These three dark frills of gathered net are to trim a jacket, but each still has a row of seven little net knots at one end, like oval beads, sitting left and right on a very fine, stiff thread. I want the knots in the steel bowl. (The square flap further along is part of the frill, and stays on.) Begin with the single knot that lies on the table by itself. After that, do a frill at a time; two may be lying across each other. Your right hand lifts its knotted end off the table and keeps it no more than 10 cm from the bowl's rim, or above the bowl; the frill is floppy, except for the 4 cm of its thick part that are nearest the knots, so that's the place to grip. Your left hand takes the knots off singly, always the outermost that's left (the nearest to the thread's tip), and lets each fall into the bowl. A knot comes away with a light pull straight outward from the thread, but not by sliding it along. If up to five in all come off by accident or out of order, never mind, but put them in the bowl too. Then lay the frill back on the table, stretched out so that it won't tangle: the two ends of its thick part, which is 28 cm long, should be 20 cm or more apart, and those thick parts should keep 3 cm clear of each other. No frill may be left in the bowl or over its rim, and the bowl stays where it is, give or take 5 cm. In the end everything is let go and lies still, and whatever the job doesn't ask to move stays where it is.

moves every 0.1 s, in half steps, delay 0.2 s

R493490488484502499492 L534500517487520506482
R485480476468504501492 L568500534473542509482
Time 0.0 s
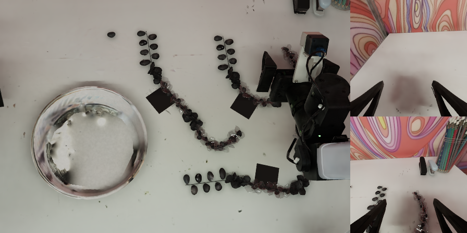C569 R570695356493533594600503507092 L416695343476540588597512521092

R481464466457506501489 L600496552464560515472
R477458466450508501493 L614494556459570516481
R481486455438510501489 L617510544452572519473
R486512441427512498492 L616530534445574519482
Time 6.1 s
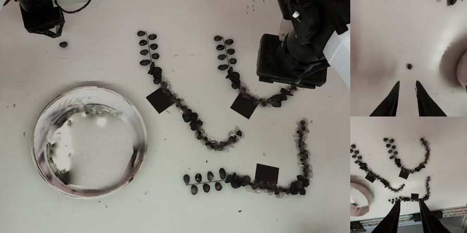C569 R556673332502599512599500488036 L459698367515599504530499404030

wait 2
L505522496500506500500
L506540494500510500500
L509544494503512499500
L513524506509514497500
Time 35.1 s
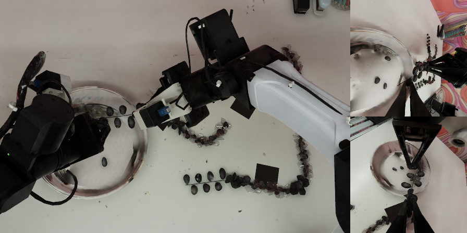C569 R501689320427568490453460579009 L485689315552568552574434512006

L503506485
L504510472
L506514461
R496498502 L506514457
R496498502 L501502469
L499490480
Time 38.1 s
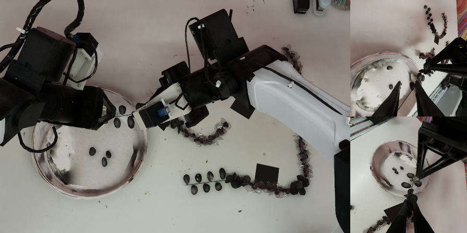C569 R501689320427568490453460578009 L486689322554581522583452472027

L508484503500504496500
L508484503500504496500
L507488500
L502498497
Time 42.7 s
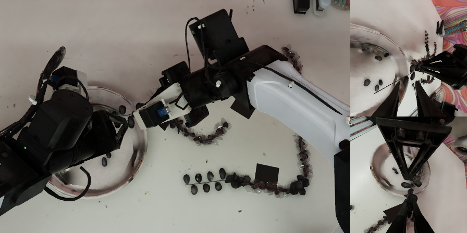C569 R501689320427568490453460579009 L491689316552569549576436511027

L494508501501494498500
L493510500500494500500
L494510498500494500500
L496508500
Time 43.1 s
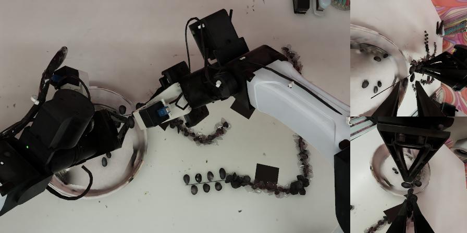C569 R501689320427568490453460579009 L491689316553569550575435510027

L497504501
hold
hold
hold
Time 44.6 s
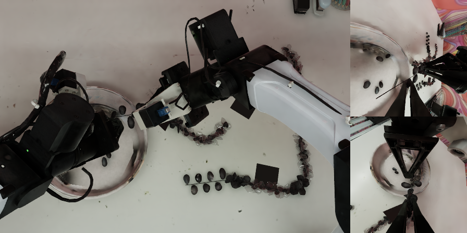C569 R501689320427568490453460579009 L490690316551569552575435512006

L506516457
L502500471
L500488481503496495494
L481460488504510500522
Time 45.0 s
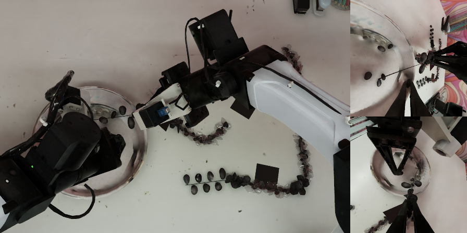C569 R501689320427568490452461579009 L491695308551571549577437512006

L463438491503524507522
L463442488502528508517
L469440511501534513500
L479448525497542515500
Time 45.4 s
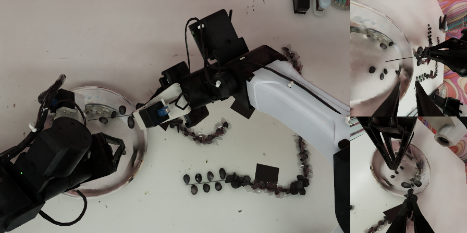C569 R501689320427568490452460579009 L487688308552569550577436508027

L479446541496544517500
L500468545497552519500
L519492536496558521500
L524510518494552517500
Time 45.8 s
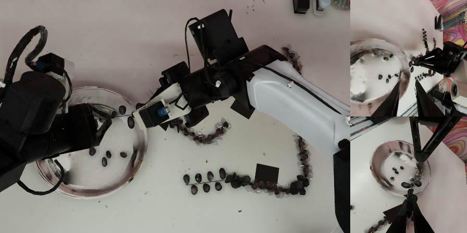C569 R501689320427568490452460579009 L484679317554572543581442497027

L523520505496546514500
L522518500499540509500
L524514503500534507500
L522512507500530504500
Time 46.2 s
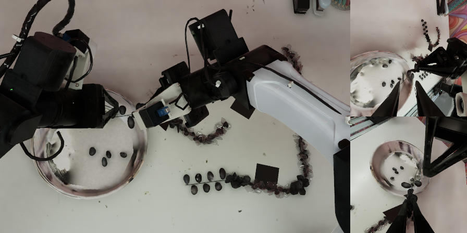C569 R501689320427568490452460579009 L488683321554579529584449481027

L517502504501522503500
L515498503501516498500
L513498501501512498500
L517500504500510496500
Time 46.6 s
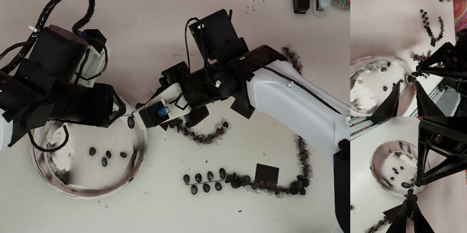C569 R501689320427568490452460579009 L490686322554581523584452473027

L517502506500508496500
L520500510502508494500
L518496509502506494500
L516492508503506495500
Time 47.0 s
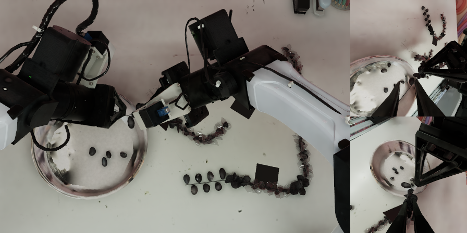C569 R501689320427568490452460579009 L490689323554582522584452473027

L514488504503506495500
L514488504503506495500
L512488503502506494500
L512490503500506496500
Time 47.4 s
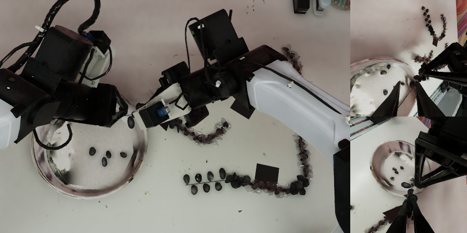C569 R501689320427568490452460579009 L491689323554581522583452473027

L511490502500506496500
L509490501
L504496498
hold
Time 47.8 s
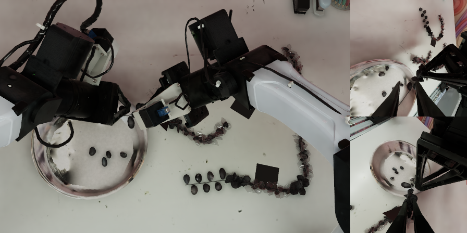C569 R501689320427568490452460579009 L492688324556580522582451471027

hold
hold
hold
hold
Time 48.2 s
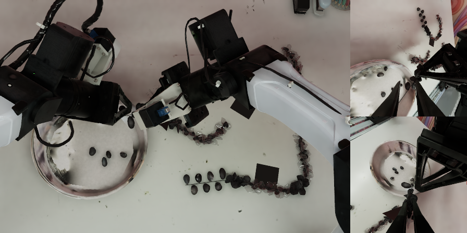C569 R501689320427568490452460579009 L493688324557580521581450470027

hold
hold
hold
hold
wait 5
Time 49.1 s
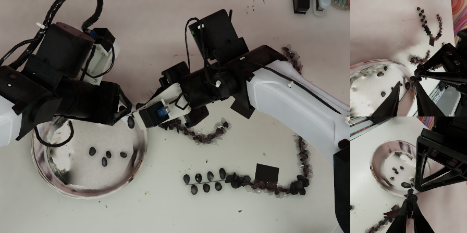C569 R501689320427568490452460579009 L492688324556580521581450470027

hold
L499500502500500500472
L499500502500500500472
L500500500500500500490
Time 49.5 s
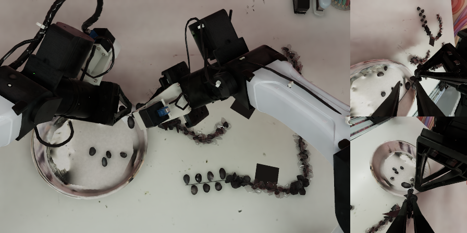C569 R501689320427568490452460579009 L492688323556580521581450470010

L501500498500500500495
L500500500500500500495
L500500500500500500495
L497494515
L494488527
L495484537
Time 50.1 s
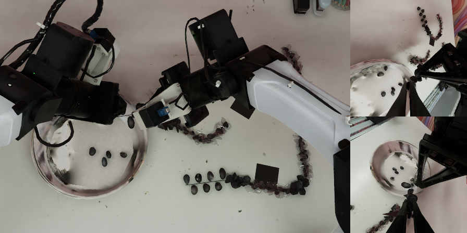C569 R501689320427568490452460579009 L492688324556580521582451470005

L492480545
L483482530
L474486514
L468474484498486492519
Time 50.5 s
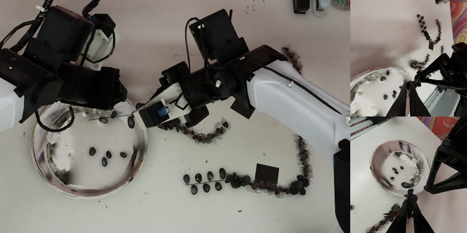C569 R501689320427568490453460579009 L492685330556580522582451470004

L465456461499472483519
L473458431501464479514
L486462422503460476500
L498480425505460477500
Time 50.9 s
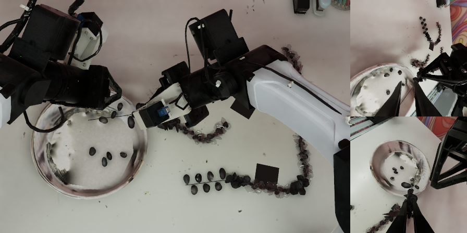C569 R501689320427568490453460579009 L487681325558578525582447477022

L520512446502454475500
L531526475502450475500
L528520501504454479500
L522514526507456478500
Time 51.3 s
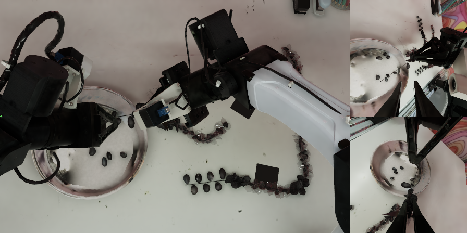C569 R501689320427568490453460579009 L489683311560573533579440490022

L517506540510458478500
L516512539507462481500
L516516531505468484500
L508508524506474487500
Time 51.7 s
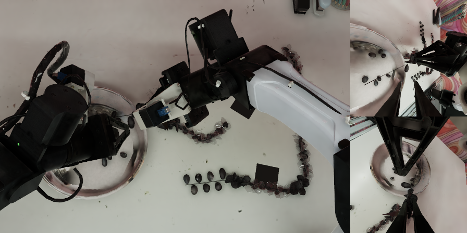C569 R501689320427568490453460579009 L493687313559568544575434502022

L505506522506480490500
L503508518504486493500
L504514517503490495500
L504516512502492497500
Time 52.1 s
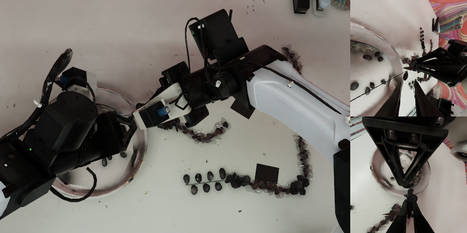C569 R501689320427568490453460579009 L495688316558565549572431507022

L504516512504492498500
L502512508504494498500
L498508506504494498500
L495504504504494498500
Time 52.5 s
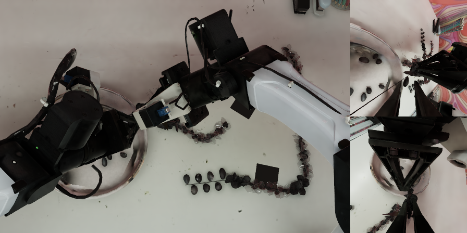C569 R501689320427568490453460579009 L497690317558565549572431507022

L493504503503494499500
L493506503501494498500
L494506501501494498500
L494504501
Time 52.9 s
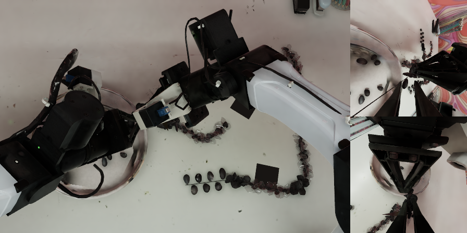C569 R501689320427568490453460579009 L497690317558564550571430507022

L496502502
hold
hold
hold
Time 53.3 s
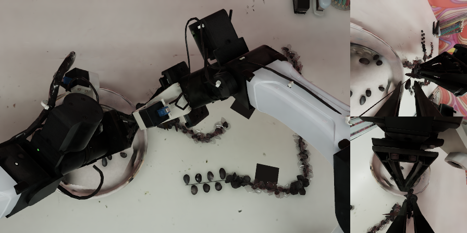C569 R501689320427568490453460579009 L496691318557564552571430508022

hold
hold
L499500497500500500477
L499500497500500500477
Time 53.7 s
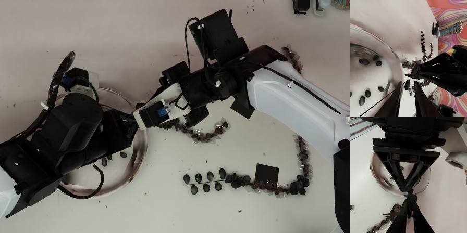C569 R501689320427568490453460579009 L496691318557564552571430508022

L501498498500500500493
L501498498500502500494
L501498498500502500494
L501498498500502500494
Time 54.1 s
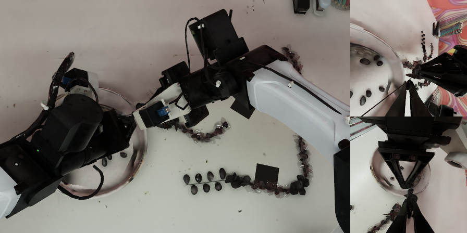C569 R501689320427568490453460579009 L496691317557564552571430509006

L504504483
L507508471
L507514459
L507514459
L493502474
L485490483505494496494
L469460492505494496516
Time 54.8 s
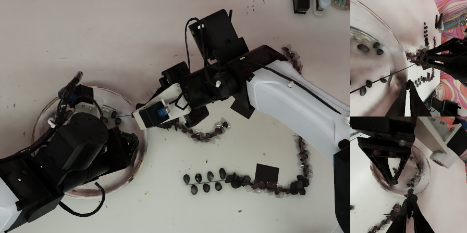C569 R501689320427568490452461579009 L497695309557566549572431507006

L463434495504494498516
L442436494502492501515
L425450495498492506500
L432474494496494509500
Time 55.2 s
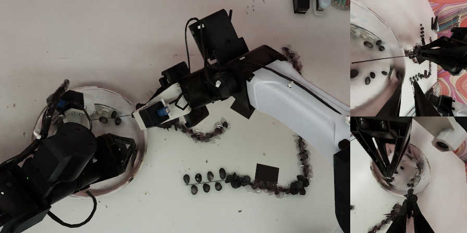C569 R501689320427568490452460579009 L493687307559562552569428506022

L433484490495496511500
L438488486494500510500
L437484488495498508500
L457488489496500509500
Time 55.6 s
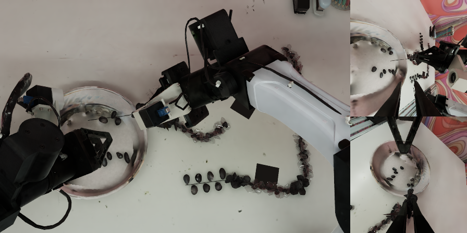C569 R501689320427568490452460579009 L482681307555563556570429511023

L467492488496504509500
L470492491496504507500
L470482495
L474476495501502503500
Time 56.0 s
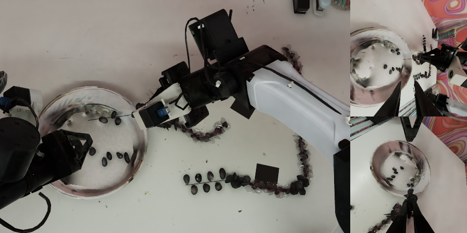C569 R501689320427568490452460579009 L475681305552566555572432513023

L481478497
L482480498
L482482498
L482480498501502503500
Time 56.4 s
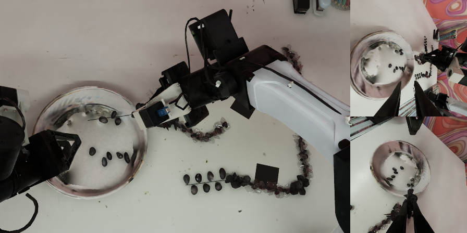C569 R501689320427568490452460579009 L472679305551566555572432514023

L484480499
L490480501
L494484501
L499484502
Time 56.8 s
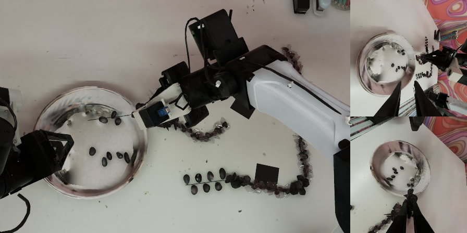C569 R501689320427568490452460579009 L469678304550567555573433515023

L499484502
L498484503
L500482504
L500484504
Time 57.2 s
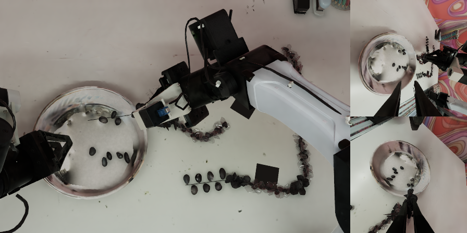C569 R501689320427568490452460579009 L469678304550567554573434515023

L501492503
hold
hold
hold
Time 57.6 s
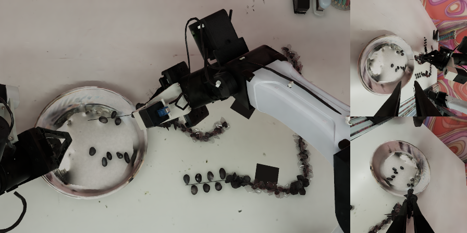C569 R501689320427568490452460579009 L469676305551566555573433513023

R505480537495500497491
R510462573492500495491
R506456606484512495491
R511478612473524494491
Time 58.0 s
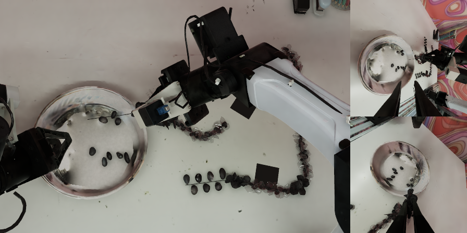C569 R499684325427567491452458577009 L469676305551566555573433513023

R510504599460538496491
R502510601453550499491
R486516607454560501491
R473518616457566503491
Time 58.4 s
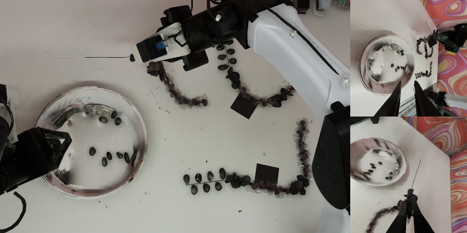C569 R499677346425566498465463586009 L469676305551566555573433513023

R448540607460570503491
R431562600464574501491
R411582579466576497491
R398588563471578498491
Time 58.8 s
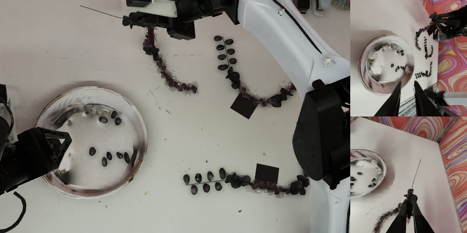C569 R493678362424564510494479598009 L469676305551566555573433513023

R397590553475580498491
R403586552479584499491
R408586548484572495491
R411586543487560494491
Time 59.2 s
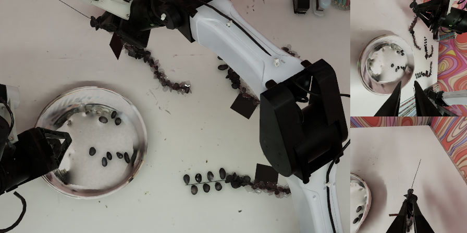C569 R475691364431569522524493597009 L469676305551566555573433513023

R422584533488542492491
R435586523489530491491
R457582515489522488491
R471576508489518488491
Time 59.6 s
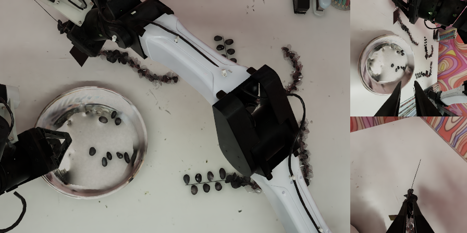C569 R458699367436571530541498591009 L469676305551566555573433513023

R490564505491514487491
R504552505493512488491
R510544506495510490491
R511538509498510492491
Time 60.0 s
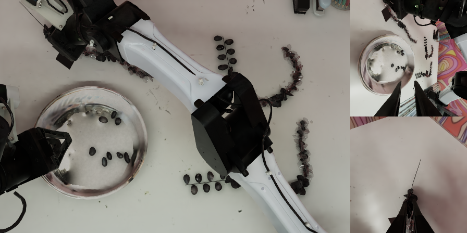C569 R453704367439574530544500590009 L469676305551566555573433513023

R509538513500508493491
R509540513500508493491
R506536509499506494491
R506526506499506497491
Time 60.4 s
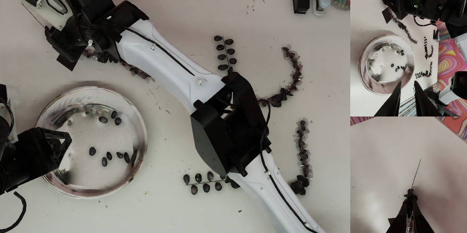C569 R454706367441575530546500589009 L469676305551566555573433513023

R502506504
R500496504
R499494502
R497492501
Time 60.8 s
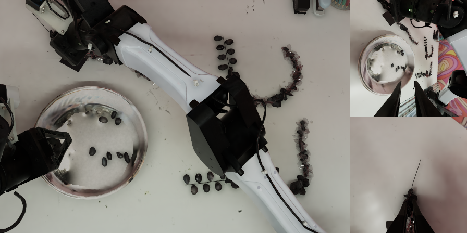C569 R455710368444576531548500588009 L469676305551566555573433513023

R498494499
R498490499
R498492499
R501490498
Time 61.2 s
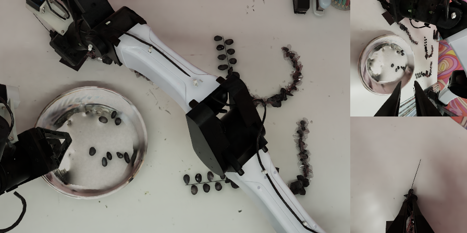C569 R454711368443576532548500588009 L469676305551566555573433513023

R501490498
R501492498
R501492498498498499527
R499492497500498500527
R501492498500498500521
R500492500
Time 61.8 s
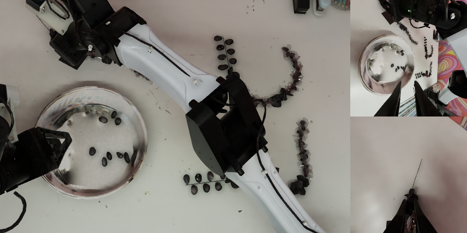C569 R455711368443576531548500588034 L469676305551566555573433513023

R500492500
R500492500
R509464494
R519438489
R526414486
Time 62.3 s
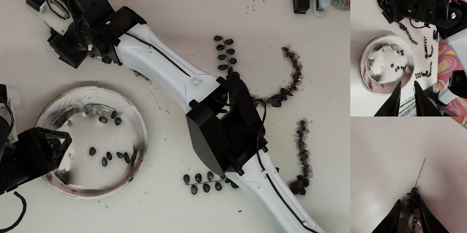C569 R455711367444577531548500588035 L469676305551566555573433513023

R543412485503504502500
R560430481503508502500
R573456483502512501500
R575474494505516503500
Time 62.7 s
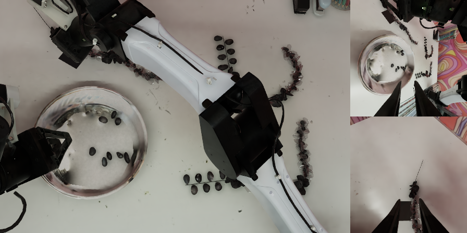C569 R461698362444578530548501588035 L469676305551566555573433513023

R577484499508520505500
R578490500508522505500
R577486502510522506500
R575478505512522508500
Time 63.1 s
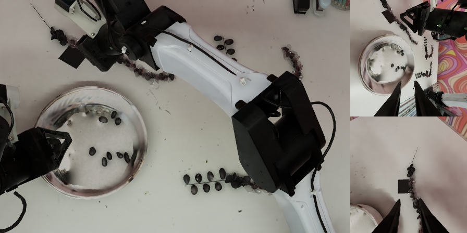C569 R475697356448579532554502584035 L469676305551566555573433513023

R575478505512522508500
R576480504510522506500
R580486501510524506500
R581490500508524505500
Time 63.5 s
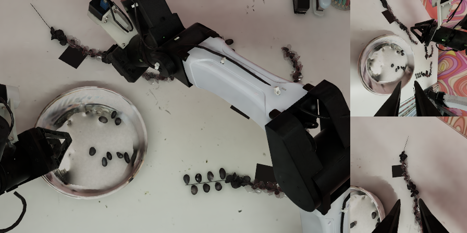C569 R489695353451579537561501579035 L469676305551566555573433513023

R582492498509524504500
R581492500509524504500
R581494500508522503500
R582496498508522503500
